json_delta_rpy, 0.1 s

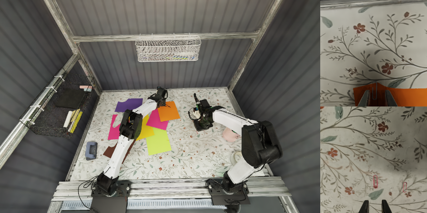R 325 -215 62, 18 5 -98, 25 -97 -1, 17. L 604 44 16, 67 -3 -74, -5 -100 0, 20. Camera -79 23 821, 62 2 -79, -1 -100 -3

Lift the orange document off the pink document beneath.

{"left": {"position": {"x": 0.2, "y": -0.1, "z": 0.3}, "grip": 0.20}}
